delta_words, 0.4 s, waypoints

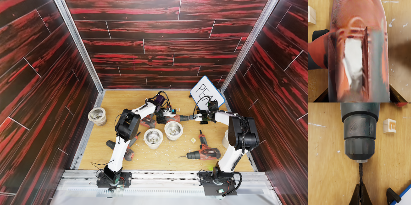R 313 859 544, -42 79 45, -3 -50 86, 4. L 76 863 535, 44 89 9, 2 9 -100, 67. Camera 897, -1 78 63, 100 1 0

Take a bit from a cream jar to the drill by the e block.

R left 2 up 2 open 16 L right 1 down 2 tipright 1 close 41
